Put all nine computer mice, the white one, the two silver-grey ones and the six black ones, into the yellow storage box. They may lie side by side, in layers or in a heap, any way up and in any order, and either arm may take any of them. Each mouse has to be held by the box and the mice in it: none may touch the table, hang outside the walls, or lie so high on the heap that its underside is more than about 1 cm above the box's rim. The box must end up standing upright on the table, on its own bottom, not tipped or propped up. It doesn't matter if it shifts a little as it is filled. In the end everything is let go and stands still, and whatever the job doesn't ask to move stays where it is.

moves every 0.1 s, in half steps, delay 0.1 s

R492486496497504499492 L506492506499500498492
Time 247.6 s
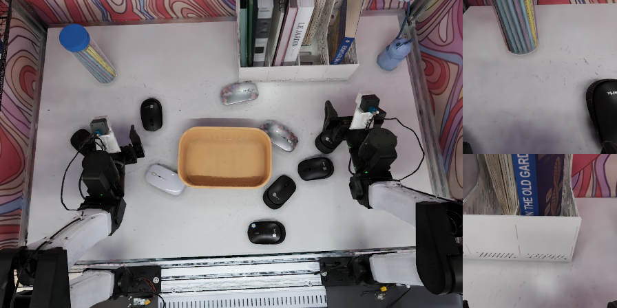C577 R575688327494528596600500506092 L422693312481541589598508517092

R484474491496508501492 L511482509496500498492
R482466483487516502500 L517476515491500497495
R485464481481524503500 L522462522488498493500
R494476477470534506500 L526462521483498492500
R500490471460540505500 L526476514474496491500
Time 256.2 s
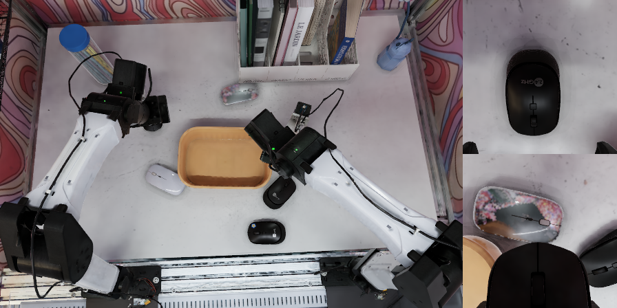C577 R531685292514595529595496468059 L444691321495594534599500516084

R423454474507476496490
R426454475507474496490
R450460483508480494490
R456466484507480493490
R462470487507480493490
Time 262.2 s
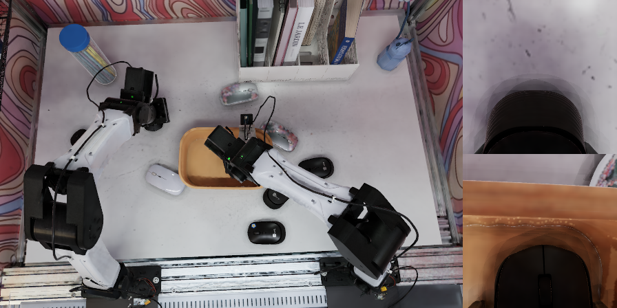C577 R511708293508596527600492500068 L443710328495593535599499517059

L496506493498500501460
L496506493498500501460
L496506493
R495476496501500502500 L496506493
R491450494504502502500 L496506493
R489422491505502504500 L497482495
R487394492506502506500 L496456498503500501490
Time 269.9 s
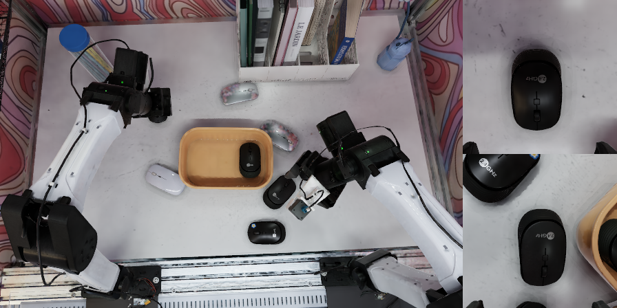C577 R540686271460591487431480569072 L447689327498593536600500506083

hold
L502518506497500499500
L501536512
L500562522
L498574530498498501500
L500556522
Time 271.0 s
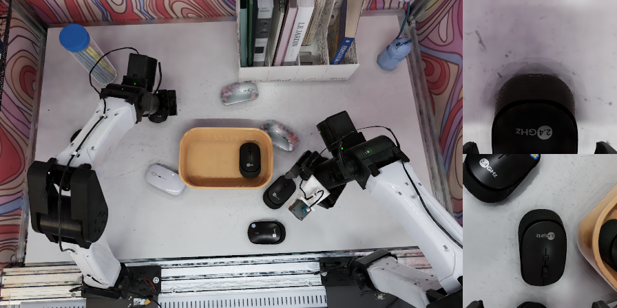C577 R540686271460591487431480569072 L447708333498594533600500506083

L501516509
L501508509
L501508504
L502510499
L501508497
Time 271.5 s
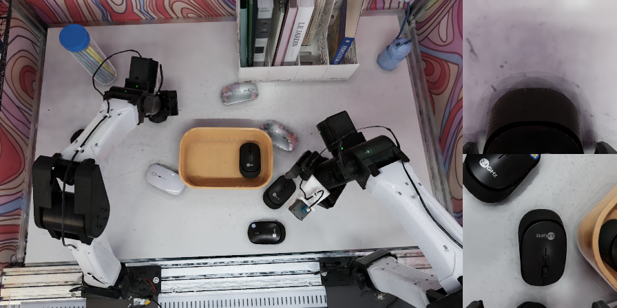C577 R540686271460591487431480569072 L447709335498593536600500506083

L499508496
L501508494
L501508494499500498460
L499506496499500498460
L501504497499500498460
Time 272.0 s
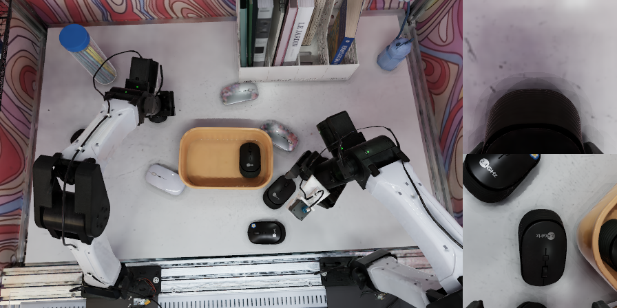C577 R540686271460591487431480569072 L447710334498593536600500506059

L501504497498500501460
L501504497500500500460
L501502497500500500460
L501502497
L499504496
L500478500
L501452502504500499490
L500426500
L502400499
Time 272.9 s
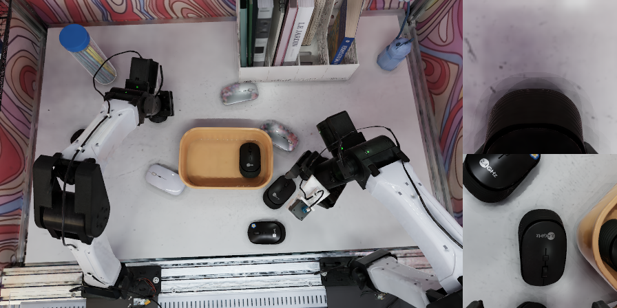C577 R540686271460591487431480569072 L447710334498594535600500506059

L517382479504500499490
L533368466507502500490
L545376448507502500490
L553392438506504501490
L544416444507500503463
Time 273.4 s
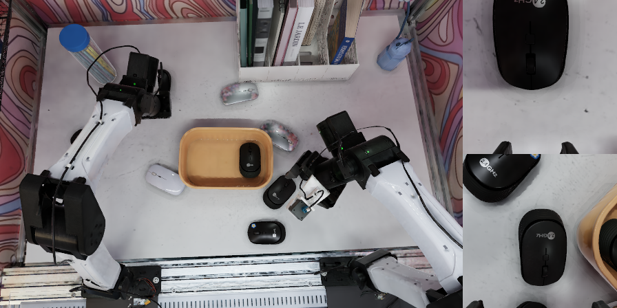C577 R540686271461591487431480569072 L452695327500594534600499502020

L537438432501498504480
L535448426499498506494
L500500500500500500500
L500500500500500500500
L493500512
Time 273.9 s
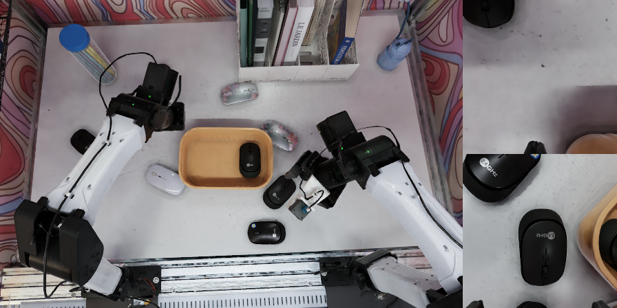C577 R540686271461591487431480569072 L458693319501595532600499500000

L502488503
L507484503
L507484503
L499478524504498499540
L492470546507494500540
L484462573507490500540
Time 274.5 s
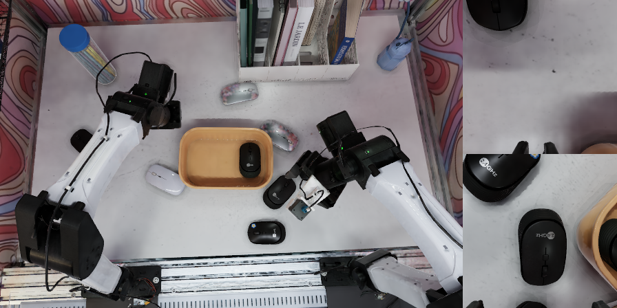C577 R540686271461591487431480569072 L458692322500595532600499501039

L474460584507488500540
L473468561506488501538
L472472555501488502519
L473472554499488503500
L478474550501488502500
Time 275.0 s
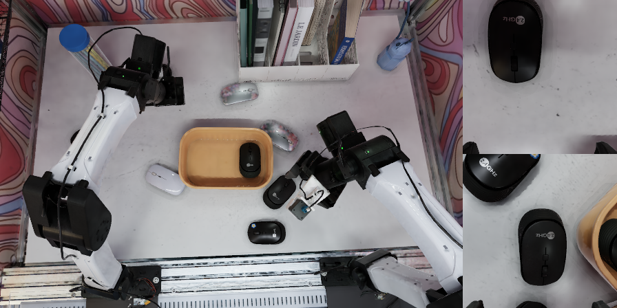C577 R540686271461591487431480569072 L454688337499593536600498507083

L472478545501486502500
L473480535498486504500
L478480536499486503500
L478486532499486503500
L476492521498486504500
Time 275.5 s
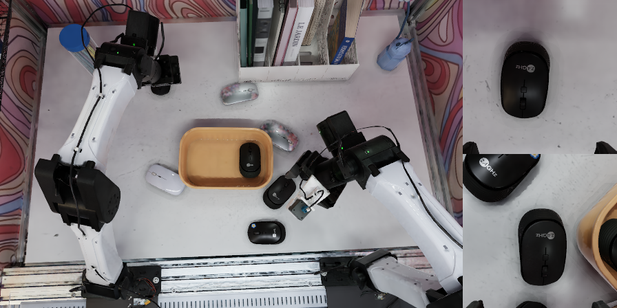C577 R540686271461591487431480569072 L452685346498593537599497512083

L476492521498486504500
L478490514499488506500
L482496505499490506500
L486502500499492506500
L487506502499494503500
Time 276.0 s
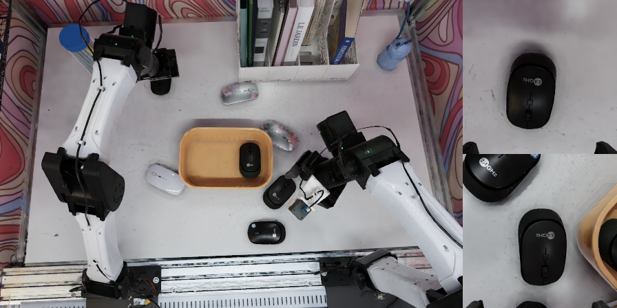C577 R540686271461591487431480569072 L450686349496593536599498515083

L487506502499494503500
L487512506499494503500
L488514508501494504500
L489514509501494504500
L490510507502494503500
L489504505502494503500
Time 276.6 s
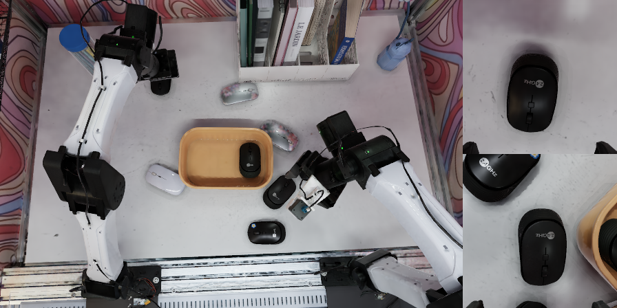C577 R540686271461591487431480569072 L450688350496593535599498515083

L489500505502494503500
L489494505502494503500
L489494505502494503500
L491494504502494503500
L493494504
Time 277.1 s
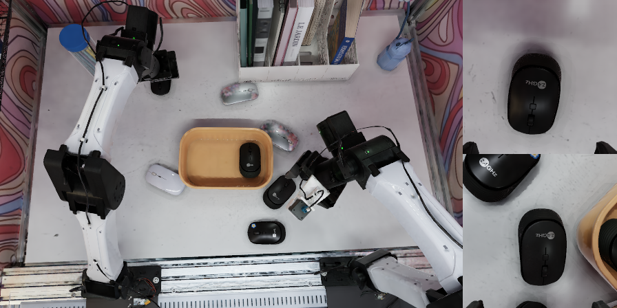C577 R540686271461591487431480569072 L449689349495593535599500517083

L496494505
L498494504
hold
hold
L499502496
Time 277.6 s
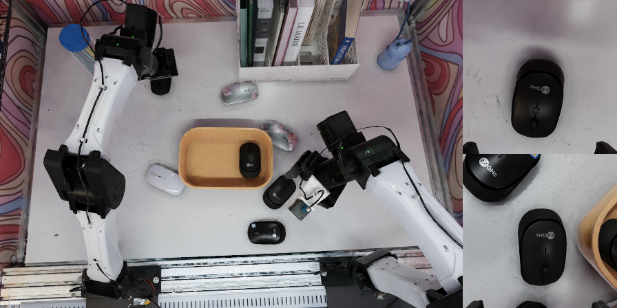C577 R540686271461591487431480569072 L448688350493593536598500518083

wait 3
L499520506497506499500
L497538509497510499500
L497564521497518499500
L501576526497522499500
L507570524498524497500
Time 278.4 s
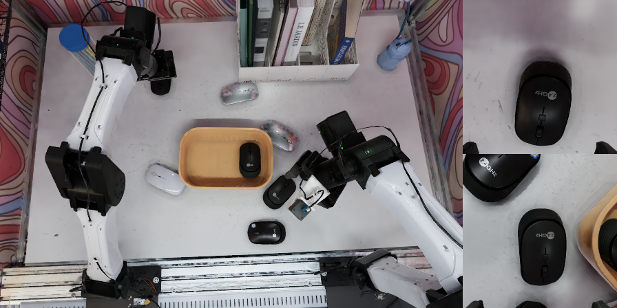C577 R540686271461591487431480569072 L446694352493593535599501515083

L511564519498522497500
L512552518501520497500
L514544517502518496500
L512540514502516496500
L511538509501514497500
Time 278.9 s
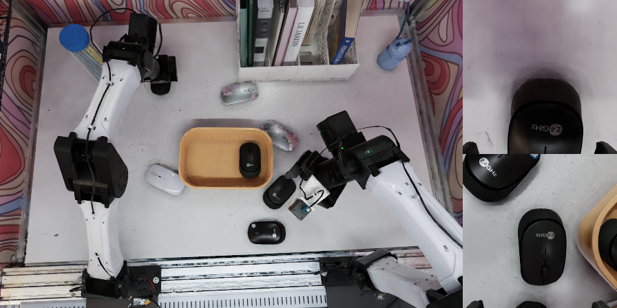C577 R540686271461591487431480569072 L446703355496594535600501507083

L511534509501512497500
L510532508501512497500
L511530505499510496500
L511526505499510496500
L509526503499508496500
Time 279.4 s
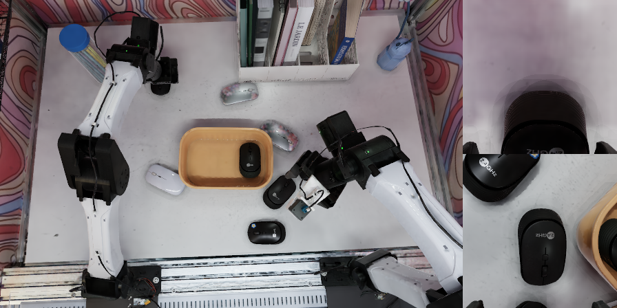C577 R540686271461591487431480569072 L446707357497594535600502505083

L508524502501508497500
L510522501502508496500
L510518501501506497500
L510512501501506497500
L509504503502506496500
